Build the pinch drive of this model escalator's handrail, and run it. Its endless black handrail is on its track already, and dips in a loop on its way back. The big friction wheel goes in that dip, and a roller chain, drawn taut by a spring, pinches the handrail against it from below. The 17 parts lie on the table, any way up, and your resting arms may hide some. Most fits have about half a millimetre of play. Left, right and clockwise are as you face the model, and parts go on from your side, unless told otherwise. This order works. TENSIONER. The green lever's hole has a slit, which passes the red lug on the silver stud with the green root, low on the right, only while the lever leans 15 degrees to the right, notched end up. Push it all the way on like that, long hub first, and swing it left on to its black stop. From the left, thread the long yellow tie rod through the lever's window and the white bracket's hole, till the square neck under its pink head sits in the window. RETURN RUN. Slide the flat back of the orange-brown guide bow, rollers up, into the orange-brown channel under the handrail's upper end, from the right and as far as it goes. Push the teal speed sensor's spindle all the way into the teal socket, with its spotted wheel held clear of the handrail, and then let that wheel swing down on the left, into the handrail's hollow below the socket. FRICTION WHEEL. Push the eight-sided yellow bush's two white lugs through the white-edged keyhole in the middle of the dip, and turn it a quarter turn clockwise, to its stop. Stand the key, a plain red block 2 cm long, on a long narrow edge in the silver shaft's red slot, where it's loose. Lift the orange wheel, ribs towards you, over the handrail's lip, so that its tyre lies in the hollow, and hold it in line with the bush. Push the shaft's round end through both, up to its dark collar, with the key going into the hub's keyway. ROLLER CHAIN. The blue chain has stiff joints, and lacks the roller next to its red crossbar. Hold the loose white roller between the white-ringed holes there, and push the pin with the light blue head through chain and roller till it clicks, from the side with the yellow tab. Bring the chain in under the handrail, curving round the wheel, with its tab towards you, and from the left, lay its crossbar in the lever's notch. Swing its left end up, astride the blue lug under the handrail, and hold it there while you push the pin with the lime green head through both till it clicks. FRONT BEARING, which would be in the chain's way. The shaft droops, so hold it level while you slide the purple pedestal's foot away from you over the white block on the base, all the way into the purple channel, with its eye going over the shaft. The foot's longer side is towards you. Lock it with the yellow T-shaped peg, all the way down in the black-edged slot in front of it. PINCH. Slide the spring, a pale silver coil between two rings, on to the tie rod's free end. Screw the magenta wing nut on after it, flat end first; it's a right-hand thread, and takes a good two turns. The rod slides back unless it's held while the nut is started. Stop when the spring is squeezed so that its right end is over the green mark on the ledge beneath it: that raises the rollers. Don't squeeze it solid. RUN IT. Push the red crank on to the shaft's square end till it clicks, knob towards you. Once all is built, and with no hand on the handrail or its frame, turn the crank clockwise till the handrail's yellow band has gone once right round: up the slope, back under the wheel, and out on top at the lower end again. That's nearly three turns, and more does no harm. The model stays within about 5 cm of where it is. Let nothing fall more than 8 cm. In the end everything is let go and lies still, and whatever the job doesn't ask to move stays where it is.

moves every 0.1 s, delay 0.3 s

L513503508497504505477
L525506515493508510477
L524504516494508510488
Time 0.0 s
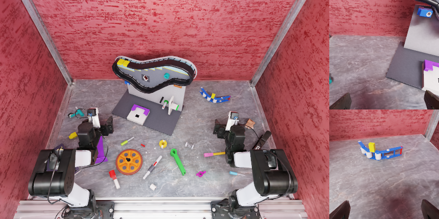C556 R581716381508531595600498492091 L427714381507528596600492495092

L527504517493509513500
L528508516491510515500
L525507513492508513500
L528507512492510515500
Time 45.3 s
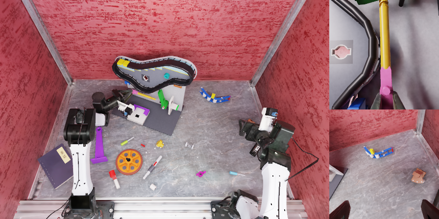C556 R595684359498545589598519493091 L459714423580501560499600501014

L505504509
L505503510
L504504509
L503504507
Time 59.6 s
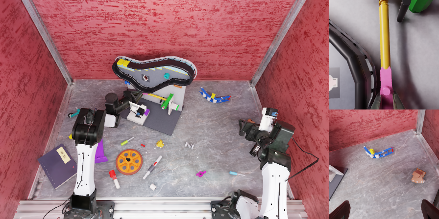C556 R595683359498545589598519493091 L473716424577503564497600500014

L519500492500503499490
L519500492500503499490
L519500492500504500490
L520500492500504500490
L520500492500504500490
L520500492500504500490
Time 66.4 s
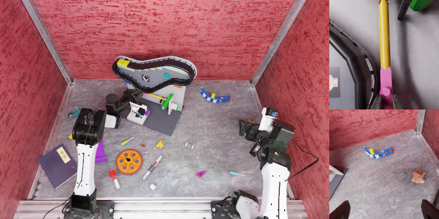C556 R595683359498545589598519493091 L473716424575502566497600500014

L522501491499505500490
L522501491500505500490
L523501490499505500490
L523501490499505500490
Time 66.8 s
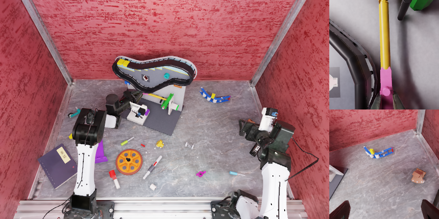C556 R595683359498545589598519493091 L473716424575502567497600500014

L523501490499505500490
L524501490499505500490
L524501489500505500490
L525501489499505500490
L526501488499506499490
L526501488499506500490
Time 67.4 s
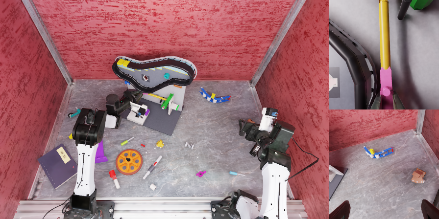C556 R595683359498545589598519493091 L473716424574502567497600500014

L526501488499507500490
L525501488499507500490
L525501488499507500490
L525501488500507500490
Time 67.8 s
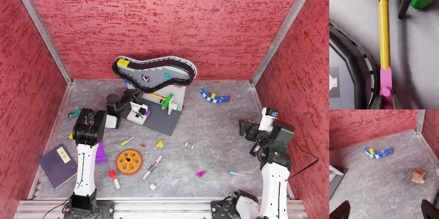C556 R595683359498545589598519493091 L473716424573502568497600500014

L525501488499507500490
L525501488499507500490
L526501488500507500490
L527501487499507500490
L528501486499507500490
L530501486499507499490
L531501485500507499490
L534501484500508499490
L537501482500508500490
L537501482499509500490
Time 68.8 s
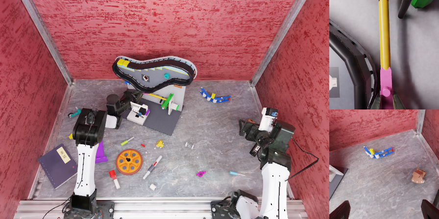C556 R595683359498545589598519493091 L473716424572502569497600500014

L539501481499510500490
L541501479499511500490
L542501479499511500490
L544502477499512500490
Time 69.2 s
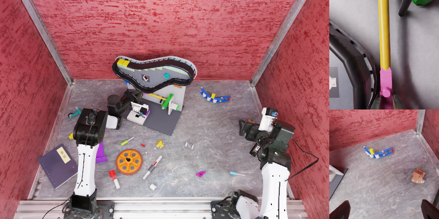C556 R595683359498545589598519493091 L473716424571502571497600500014

L546501476499513499490
L547502475499514499490
L549501474499515500490
L550501473499515500490
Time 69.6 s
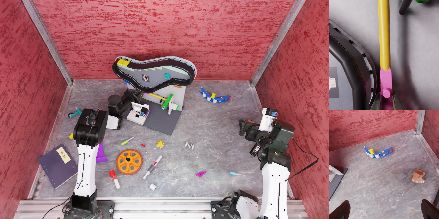C556 R595683359498545589598519493091 L474716425569502573497600500014

L550501472500516500490
L551501472499516500490
L552501471499517500490
L553502471499517500490
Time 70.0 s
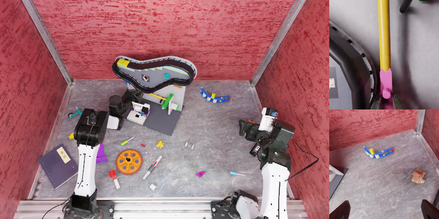C556 R595683359498545589598519493091 L474716425567502574497600500014

L553502470499518499490
L554502470500518499490
L554502470499519499490
L554502470499519500490
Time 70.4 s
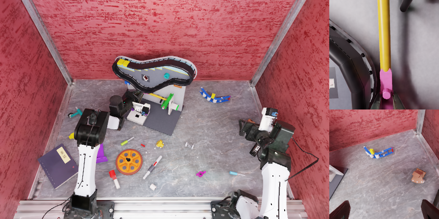C556 R595683359498545589598519493091 L474715425565502576497600500014

L554502469499519500490
L555502469499519500490
L555502469499519499490
L555502469499520499490
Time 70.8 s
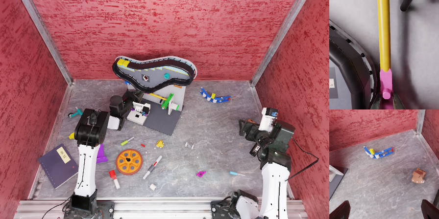C556 R595683359498545589598519493091 L474715425565502576497600500014

L556502468499520500490
L556502468499520500490
L556502468499520500490
L557502468499520499490
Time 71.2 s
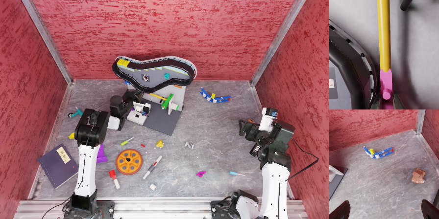C556 R595683359498545589598519493091 L474715425564502576497600500014

L557502468499520499490
L557502467499521500490
L557502467499521500490
L558502467499521500490
L558502467499521500490
